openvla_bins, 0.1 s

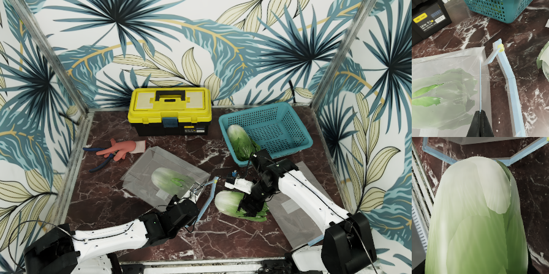R 127 242 884, -48 62 62, 39 -48 78, 73. L -52 222 910, 30 -26 92, 83 55 -12, 1. Camera 996, 1 -56 -83

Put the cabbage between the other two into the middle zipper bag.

126 131 128 128 126 126 182 128 128 128 128 128 128 0
